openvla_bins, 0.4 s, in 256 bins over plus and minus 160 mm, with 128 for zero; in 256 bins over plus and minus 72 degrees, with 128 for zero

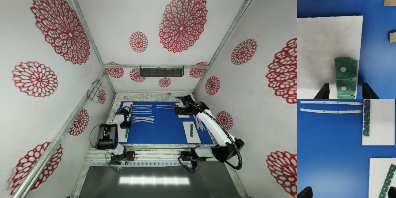R 295 119 748, 0 27 96, 100 1 0, 93. L -223 301 876, 2 65 76, 100 -1 -2, 42. Camera 881, 0 -65 -76

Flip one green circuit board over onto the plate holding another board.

115 124 135 140 106 114 151 128 128 128 128 128 128 49
